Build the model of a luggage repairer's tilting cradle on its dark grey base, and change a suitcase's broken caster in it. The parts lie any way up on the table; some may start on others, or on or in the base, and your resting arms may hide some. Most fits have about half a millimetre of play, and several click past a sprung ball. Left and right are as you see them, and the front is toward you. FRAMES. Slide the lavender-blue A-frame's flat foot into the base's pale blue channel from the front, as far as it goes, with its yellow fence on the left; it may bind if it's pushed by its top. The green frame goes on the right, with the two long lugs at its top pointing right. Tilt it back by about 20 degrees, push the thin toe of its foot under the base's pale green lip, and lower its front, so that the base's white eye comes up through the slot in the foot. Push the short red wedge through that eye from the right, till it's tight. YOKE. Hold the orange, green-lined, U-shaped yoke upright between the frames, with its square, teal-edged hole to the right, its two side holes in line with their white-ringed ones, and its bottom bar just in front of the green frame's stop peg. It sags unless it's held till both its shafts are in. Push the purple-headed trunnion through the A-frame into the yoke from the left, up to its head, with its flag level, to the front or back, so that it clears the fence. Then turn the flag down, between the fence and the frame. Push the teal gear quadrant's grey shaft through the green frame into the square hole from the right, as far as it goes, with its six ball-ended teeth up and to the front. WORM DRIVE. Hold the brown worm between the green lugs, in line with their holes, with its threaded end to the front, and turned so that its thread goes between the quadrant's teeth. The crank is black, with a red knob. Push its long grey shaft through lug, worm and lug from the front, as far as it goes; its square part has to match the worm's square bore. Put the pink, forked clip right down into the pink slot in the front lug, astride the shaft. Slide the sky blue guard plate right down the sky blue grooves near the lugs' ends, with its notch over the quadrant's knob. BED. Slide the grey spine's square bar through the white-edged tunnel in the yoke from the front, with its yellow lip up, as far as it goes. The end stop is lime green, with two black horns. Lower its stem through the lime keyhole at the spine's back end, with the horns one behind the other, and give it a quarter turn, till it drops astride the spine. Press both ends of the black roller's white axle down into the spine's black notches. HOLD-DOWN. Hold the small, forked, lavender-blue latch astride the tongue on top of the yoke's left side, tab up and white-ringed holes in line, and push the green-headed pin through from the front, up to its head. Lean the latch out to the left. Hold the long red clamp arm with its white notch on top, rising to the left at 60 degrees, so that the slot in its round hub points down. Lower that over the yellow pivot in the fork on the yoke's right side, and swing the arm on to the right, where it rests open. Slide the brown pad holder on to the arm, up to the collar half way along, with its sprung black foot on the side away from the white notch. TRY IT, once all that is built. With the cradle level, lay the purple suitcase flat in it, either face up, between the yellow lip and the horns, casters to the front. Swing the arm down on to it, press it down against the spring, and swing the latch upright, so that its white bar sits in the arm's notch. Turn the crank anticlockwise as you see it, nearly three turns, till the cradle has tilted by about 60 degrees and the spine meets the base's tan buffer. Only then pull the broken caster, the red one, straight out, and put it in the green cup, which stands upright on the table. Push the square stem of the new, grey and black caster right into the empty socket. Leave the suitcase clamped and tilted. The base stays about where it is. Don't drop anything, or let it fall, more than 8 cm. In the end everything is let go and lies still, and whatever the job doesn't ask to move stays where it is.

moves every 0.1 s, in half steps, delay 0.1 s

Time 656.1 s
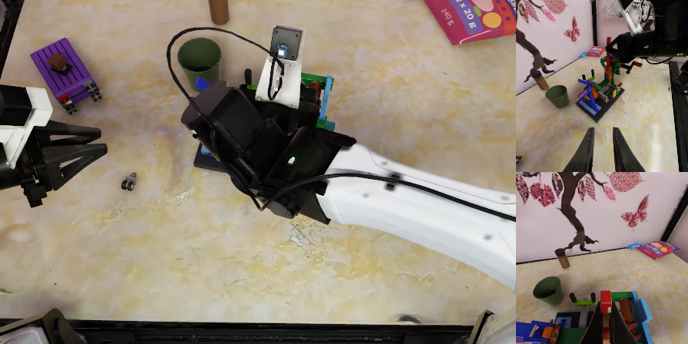C566 R517621339525529592596504473009 L454624312585529545547500412022

R510498503506494546492
R506498503504494534492
R504500503501494526492
R506502501501494524492
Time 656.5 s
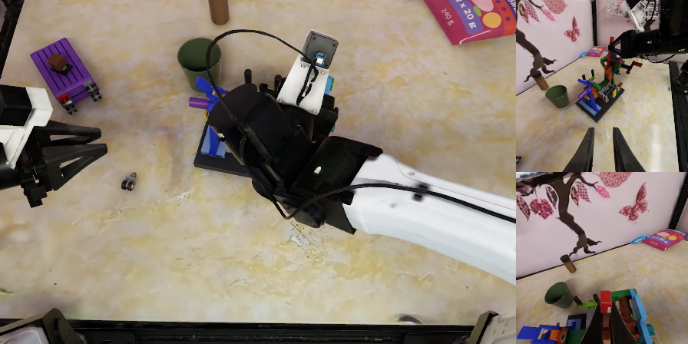C566 R520621339521529593594521472009 L454624312585529545547500412022

R510504501501494524492
R510504501501494522492
R506504501498494516492
R502502502497494510492
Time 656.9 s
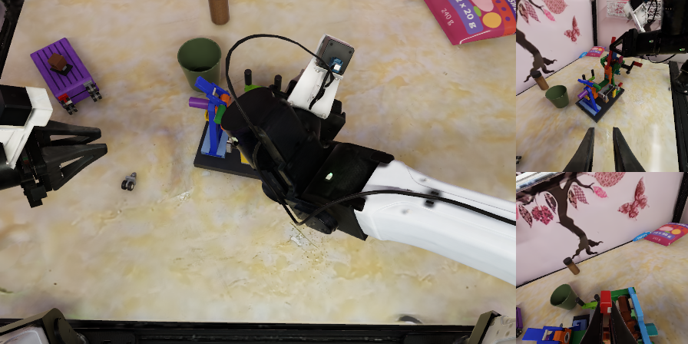C566 R522622338519529594592529473009 L454624312585529545547500412022

R502502502497494508492
R502502502497494506492
R500502502497494506492
R500502502497494506492
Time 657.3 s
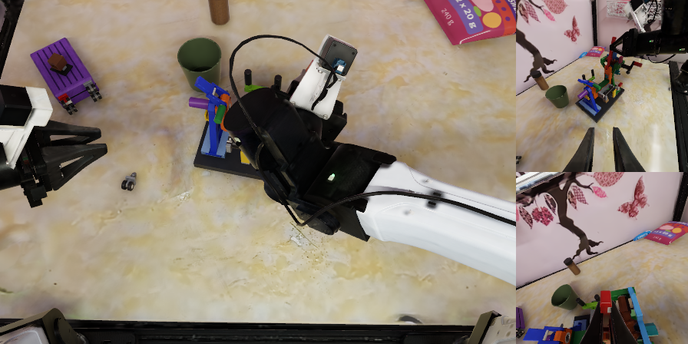C566 R522622338518529594591531473009 L454624312585529545547500412022

R500502502497494504514
R500502502497496504511
R498500500498498502509
R498490500
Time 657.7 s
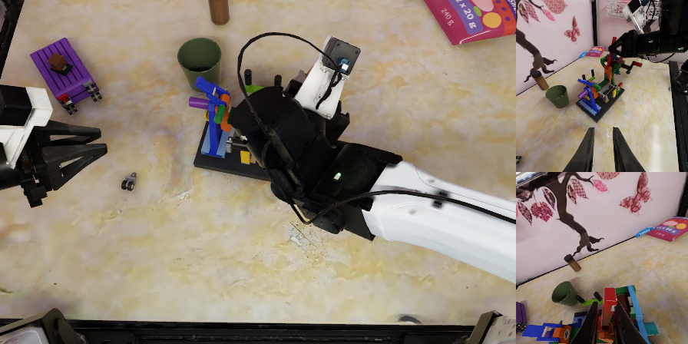C566 R522624339515532594592531475020 L454624312585529545547500412022

R500486502
R500486502
R502484484504504501500
R502482469502506500500
R506482467502506498500
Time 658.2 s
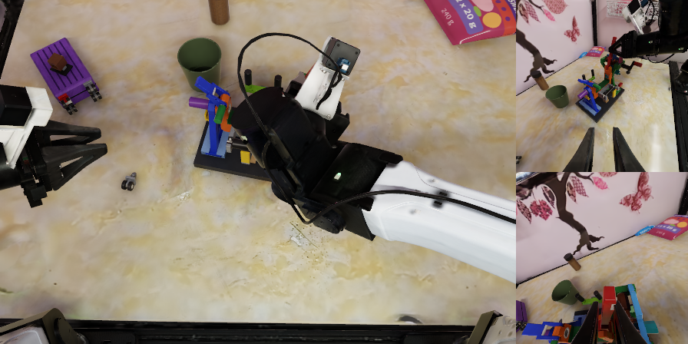C566 R522624338515532593591531474019 L454624312585529545547500412022

R502478466
R500474472504504501500
R499474474506502501500
R495472476506502503500
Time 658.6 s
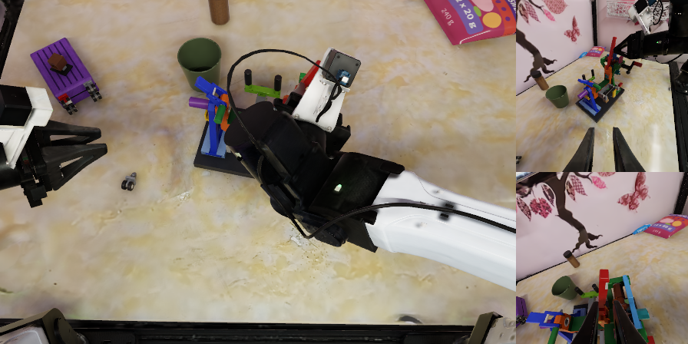C566 R522624333515533593592530474019 L454624312585529545547500412022

R495472478506502501500
R497476480
R498474482
R498472484506502501500
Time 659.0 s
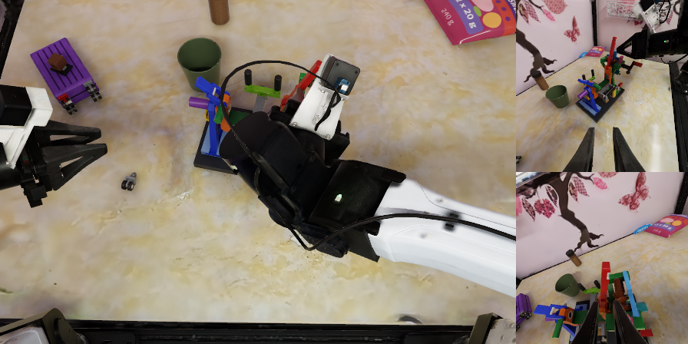C566 R521623330515533593592531475019 L454624312585529545547500412022

R499472490506502503500
R501474494506502503500
R501478496506504501500
R501480496504504501500
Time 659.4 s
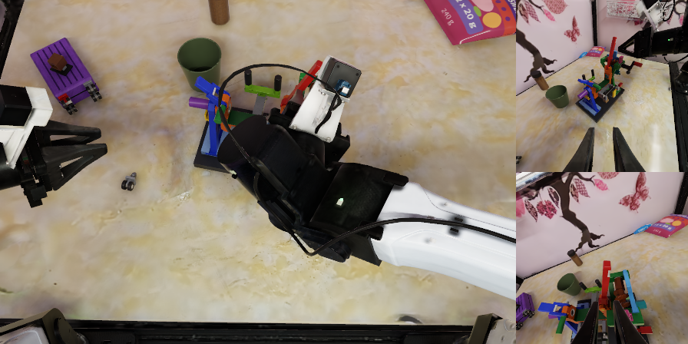C566 R521622329514533593592532475019 L454624312585529545547500412022

R499482496
R500484498
R500490498
R500494500
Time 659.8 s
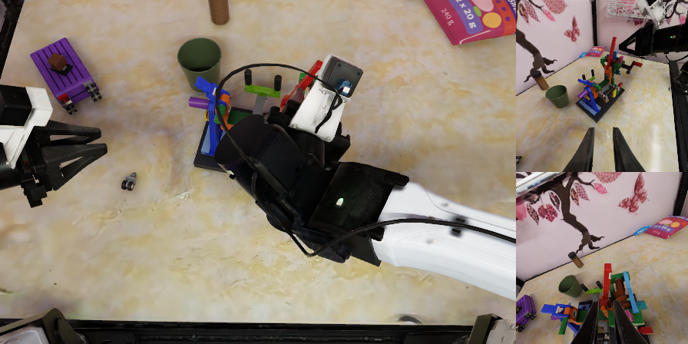C566 R521620329515532594591532474019 L454624312585529545547500412022

R500496500
hold
hold
hold
